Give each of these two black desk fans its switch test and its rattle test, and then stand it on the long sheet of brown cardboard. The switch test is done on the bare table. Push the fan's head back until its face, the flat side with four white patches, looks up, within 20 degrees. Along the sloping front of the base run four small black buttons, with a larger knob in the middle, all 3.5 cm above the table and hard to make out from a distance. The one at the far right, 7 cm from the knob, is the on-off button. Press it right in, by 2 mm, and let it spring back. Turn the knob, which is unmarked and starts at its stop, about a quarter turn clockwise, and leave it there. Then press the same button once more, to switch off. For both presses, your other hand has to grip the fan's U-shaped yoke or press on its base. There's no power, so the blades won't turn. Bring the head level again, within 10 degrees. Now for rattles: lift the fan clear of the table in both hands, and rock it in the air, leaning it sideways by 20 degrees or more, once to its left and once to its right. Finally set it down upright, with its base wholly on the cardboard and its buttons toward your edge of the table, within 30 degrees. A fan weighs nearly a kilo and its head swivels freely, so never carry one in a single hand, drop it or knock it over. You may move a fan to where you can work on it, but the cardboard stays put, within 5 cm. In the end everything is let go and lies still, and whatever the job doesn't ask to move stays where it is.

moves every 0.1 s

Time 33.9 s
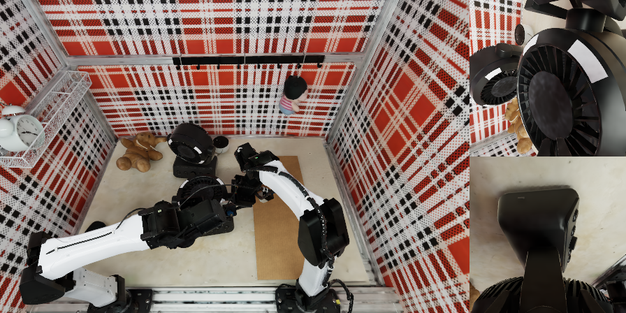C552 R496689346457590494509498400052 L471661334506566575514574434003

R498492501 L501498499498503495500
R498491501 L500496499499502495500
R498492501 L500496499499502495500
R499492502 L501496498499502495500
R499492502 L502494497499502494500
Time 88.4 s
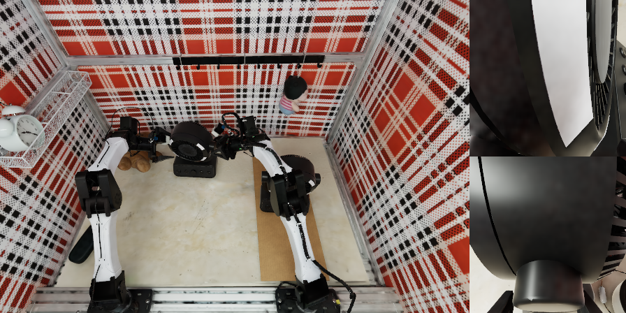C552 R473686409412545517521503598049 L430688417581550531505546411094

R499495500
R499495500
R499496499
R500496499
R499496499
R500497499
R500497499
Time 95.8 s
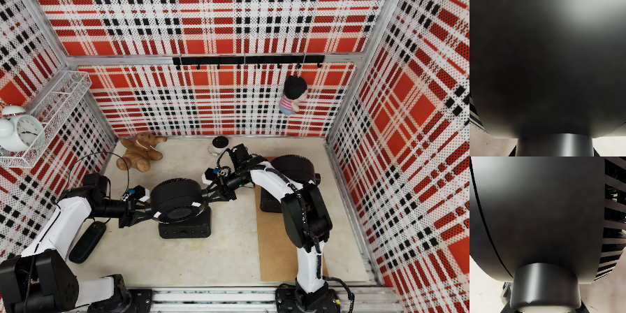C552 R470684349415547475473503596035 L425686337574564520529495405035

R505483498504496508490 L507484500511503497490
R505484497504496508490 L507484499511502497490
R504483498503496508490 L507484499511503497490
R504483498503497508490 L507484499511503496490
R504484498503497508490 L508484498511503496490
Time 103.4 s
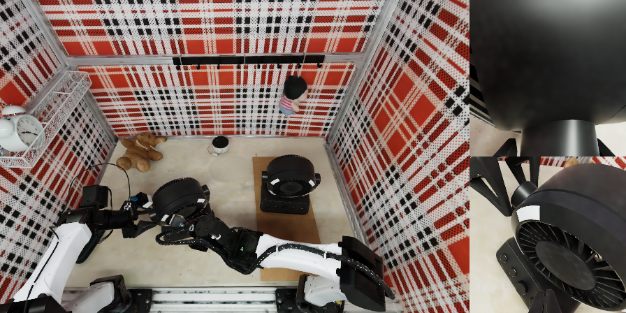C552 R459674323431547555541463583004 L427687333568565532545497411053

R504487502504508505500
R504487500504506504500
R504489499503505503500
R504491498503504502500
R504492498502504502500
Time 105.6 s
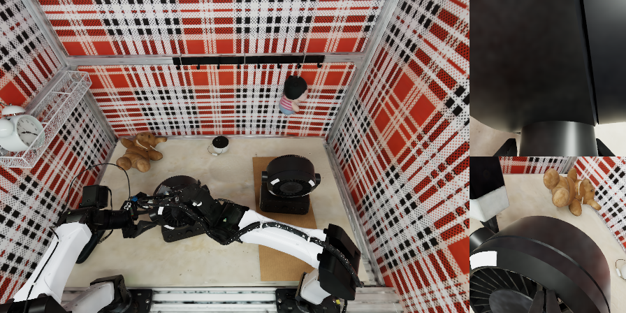C552 R450662339435550557545464582004 L427687333569565532545497411053

R484512533491498489500
R485520533491498488500
R488526528492498489500
R489529524493498489500
R493531519493498490500
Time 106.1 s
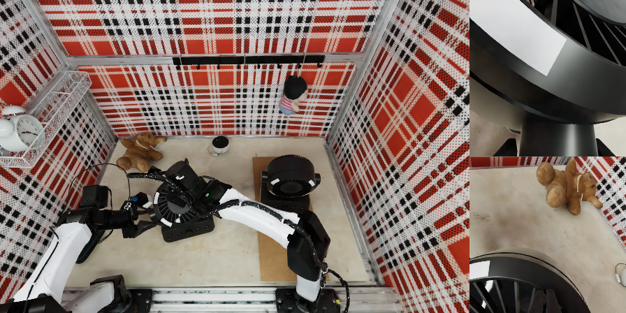C552 R443663352439557555544466583004 L427687333569565532545497411053

R495533517493498491500
R502533509493498490500
R508533502493498488500
R516517495496498487500
R521503490499498486500
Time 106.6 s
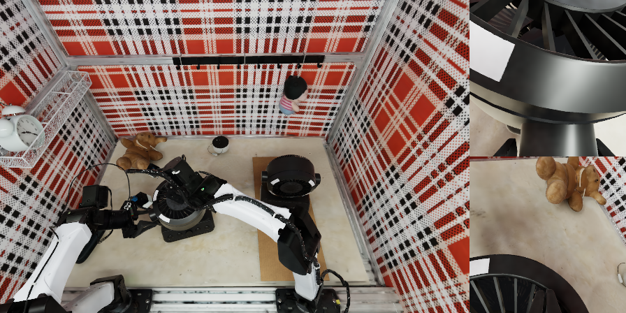C552 R442666354442561554542466584004 L427687333569565532545497411053

R529493480503498484500
R537483471508497482500
R543482457513495481500 L500500500500500500460
R547487449517493479500 L500500501501500500460
R550505450518493477500 L499501501501500500466
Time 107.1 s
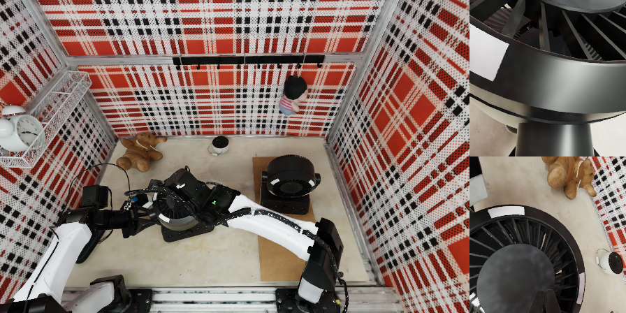C552 R454659340449563559530449581004 L427687333569565532545497411035

R549518456520494476500 L499503500500500500466
R544529467520495477500 L499503500500499500466
R536530475521496480500 L500503500
R523530486523497484500 L500503500
R514531492525498487500 L499503500
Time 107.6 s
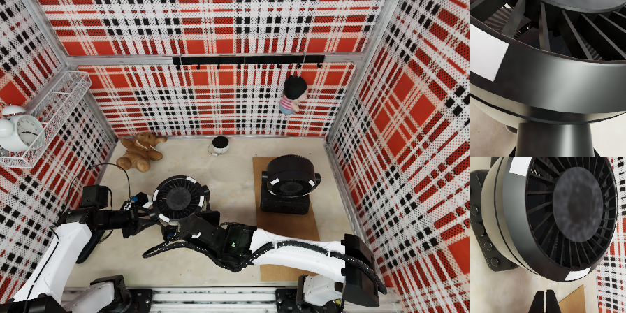C552 R468672324459560569507427568004 L427687333569565532545497411035

R504542498525499487500 L499503500
R498550501525500486500 L499503500
R494558505523501485500 L500503500
R494566507521501484500 L500503500
R498562512518500485500 L500503500
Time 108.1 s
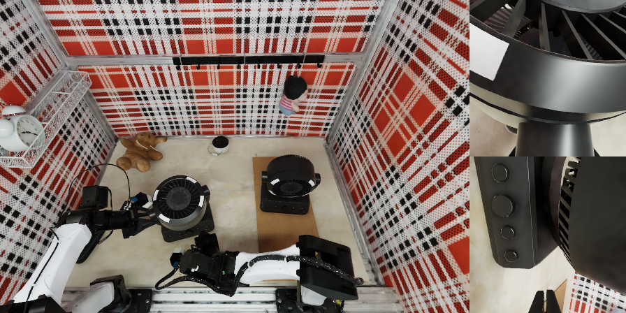C552 R469699322470550581485413547004 L427687332569565533545497411035

R500556515515500487500 L499503500
R500539520511500491500 L499503501
R500528525507502494500 L499503500
R502516526505503496500 L500503500
R504512524503503497500 L500503500
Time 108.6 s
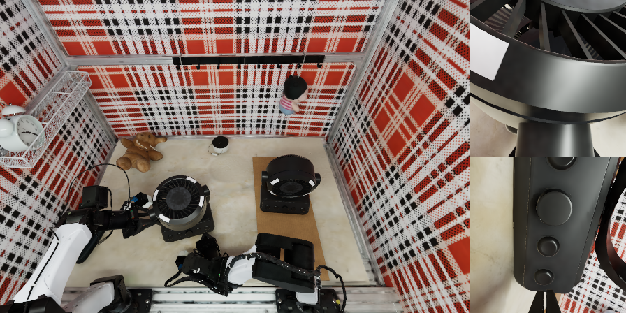C552 R469714328475545586476411539004 L427687332569565533545497411035

R503508515502501497500 L500503500
R502506509501500497500 L499503500
R502506504501500496500 L499503500
R503508503500500496500 L499503500
R504509503500500495500 L500503500
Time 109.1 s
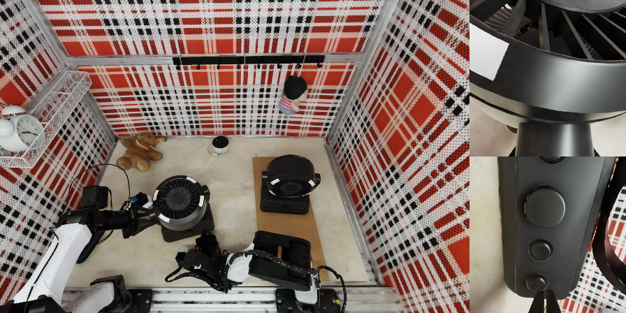C552 R469714331475543587477410538004 L427687332569565533545497411035

R504508503500500495500 L500503500
R504507503500500496500 L500503500
R503504503 L499503500
R502502501 L499503501
L499503500
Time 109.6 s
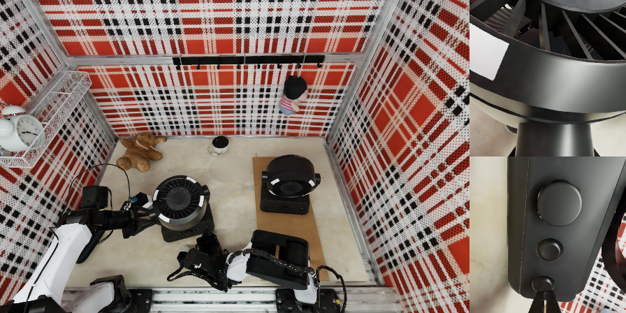C552 R470716332477543587474411538004 L427687332569565533545497411035

L500503500
L500503500
R499502502 L500503500
R498502504 L499503500
R497503506 L499503501
R496503506 L499503500
R495502507 L500503500
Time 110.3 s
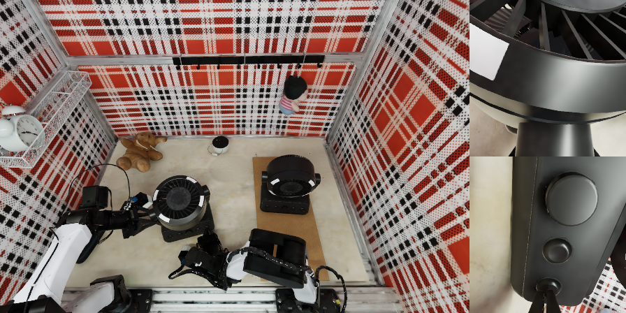C552 R470718333478544587473411538004 L427687332569565533545497411035

R495502507500498501500 L500503500
R495500505 L500503500
R495498502 L499503500
R495498501 L499503500
R496498501 L499503500
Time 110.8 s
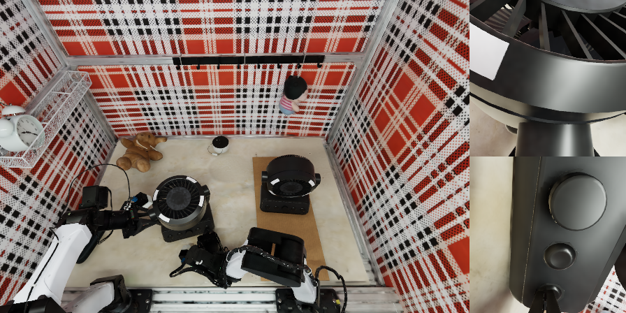C552 R470718334478544587472412537004 L427687332569565533545497411035

R496498501 L500503500
R496498501 L500503500
R496499501 L500503500
R496499501 L499503500
R497499501 L499503500
R498499501 L499503500
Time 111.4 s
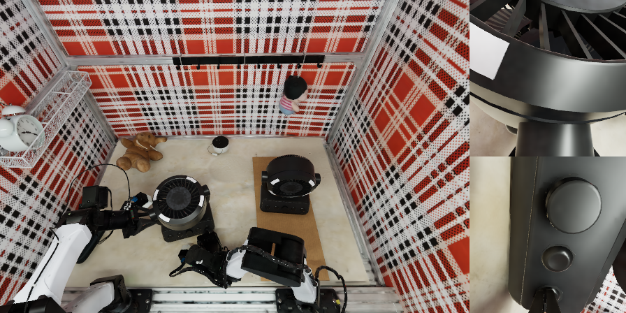C552 R470718335477544587472411537004 L427687333569564533545497411035

R498499500 L500503500
R498499501 L500503500
R501496490500501498500 L499503500
R504494479500502494500 L499503500
R492492473501500493500 L499503500
R482489471502498491500 L499503499
R476488479503498493540 L499503499
R479493487504500492540 L499503499
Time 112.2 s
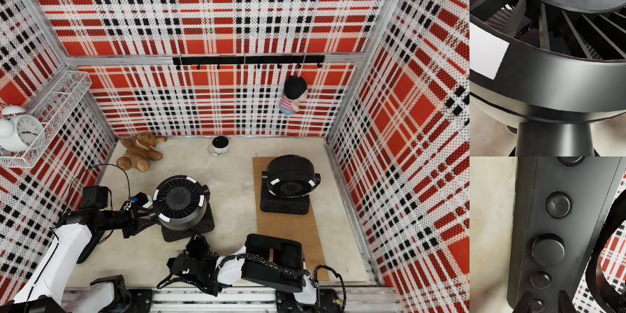C552 R459714327472544585470412536032 L427687333569564533545497411035

R487502491503501490526 L500503499
R493507495503501490506 L500503499
R496506496503501491500 L500503499
R497504498503501493500 L499503500
R498504498503501493500 L499503500
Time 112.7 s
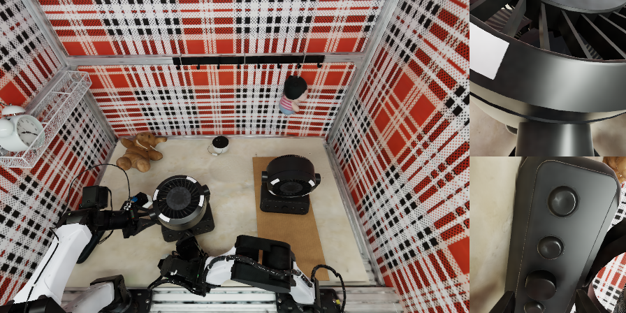C552 R452715327473544585467412535048 L427687333569564533545497411035

R500503498503501493500 L499503499
R504504500503501493500 L499503499
R507505502503502493500 L499503499
R508506505503502493500 L500503499
R507505504503502494500 L500503499
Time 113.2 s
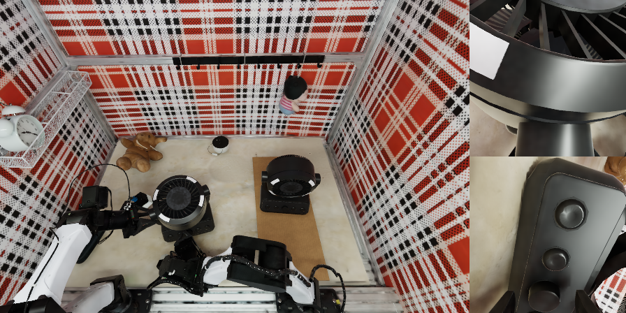C552 R451717328473545585465413535048 L427687333569564533545497411035

R506502503503502495500 L499503499
R505499501502502496500 L499503500
R505498500502502496500 L499503499
R505499500502502496500 L500503499
R506500499502502496500 L499503499
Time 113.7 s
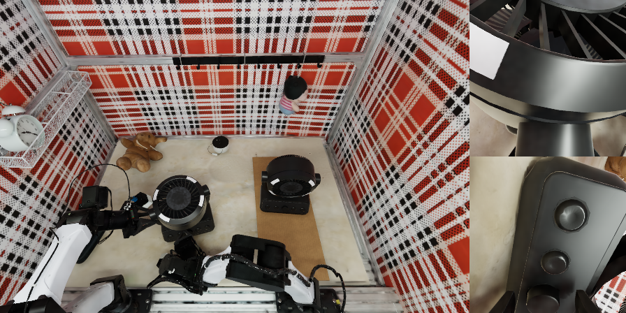C552 R451717328474544586465413534048 L427687333569564533545497411035

R507501499502502495500 L499503499
R506501499502501496500 L499503499
R504501500501501497500 L500503499
R503500500 L500503499
L499503499
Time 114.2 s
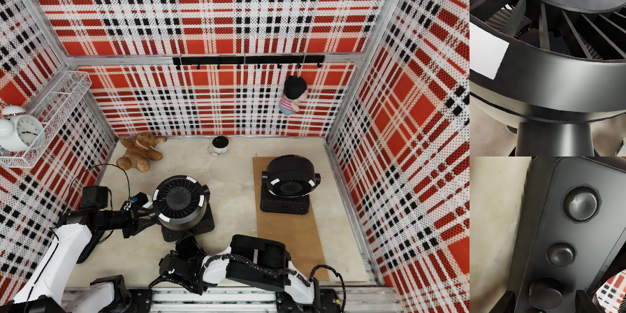C552 R453717329477544587462414534048 L427687333569564533545497411035

L499503500
L499503499
L500503499
R498500501500500502500 L499503499
R498500502500501502500 L499503499
R498500501500501502473 L499503499
R498500501500501502473 L500503499
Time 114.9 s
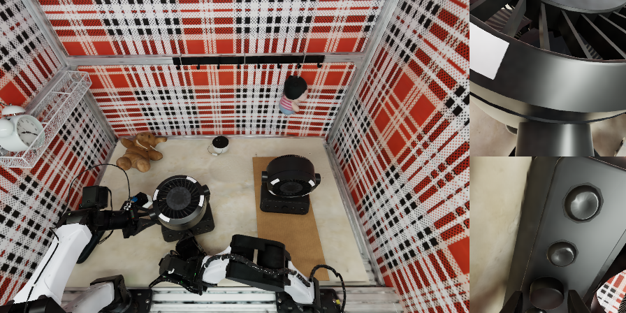C552 R453717329478544587462414534036 L427687333569564533545497411035

R498500501500501502485 L500503499
R499501501500501502495 L499503499
R499501501500501502495 L499503499
R499501501500501502495 L499503499
R499501501500501501505 L500503499
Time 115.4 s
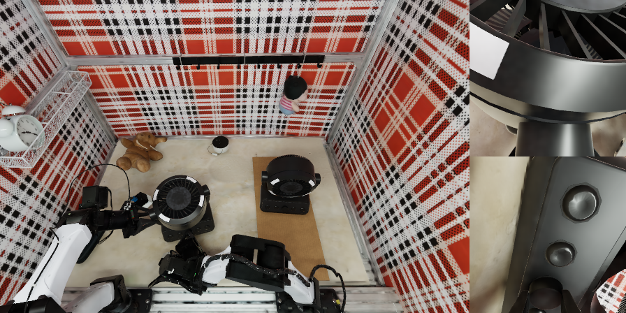C552 R453717329478544587463414534026 L427687333569564533545497411035

L500503499
R498501500496506515500 L499503499
R498501499493513529500 L499503499
R498501499490518540500 L499503499
R498501500488521546500 L500503499
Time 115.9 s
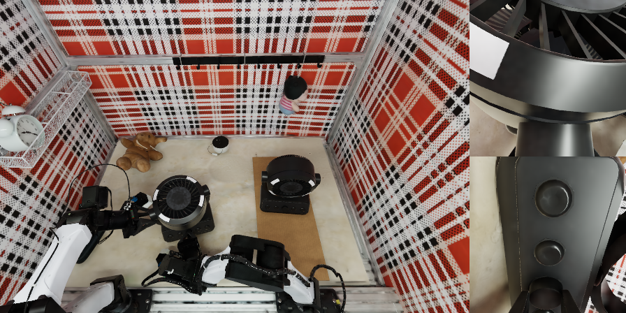C552 R453717329478543587488410542026 L427687333569564533545497411035

R498501500487522548500 L500503499
R498501500487523550500 L499503499
R498501499490517537500 L499503499
R498501500494510524500 L499503499
R498501500497505513500 L500503499
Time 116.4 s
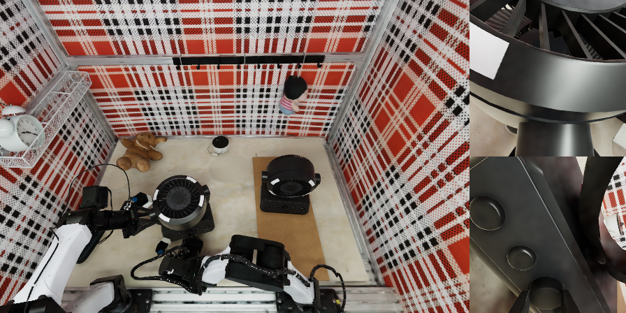C552 R453717329478544587536421549026 L427687333569564533545497411035

R498501500498502507500 L500503499
R498501499499501505520 L499503499
R498501499499500503520 L499503499
R498500499499500502513 L499503499
R499498500 L500503499
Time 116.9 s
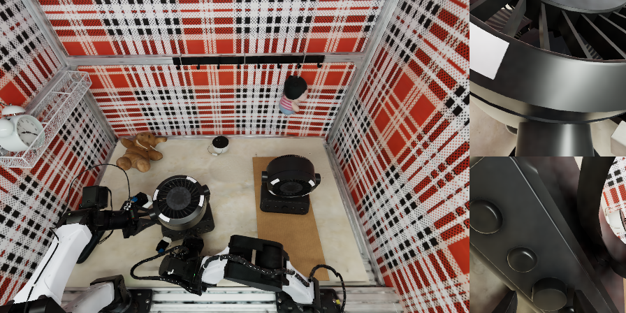C552 R453718329478543587541423549045 L427687333569564533545497411035

R499498500 L500503499
R499498500 L499503499
R499498499505489479500 L499503499
R499498499511479459500 L499503499
R499498499515471441500 L499503499
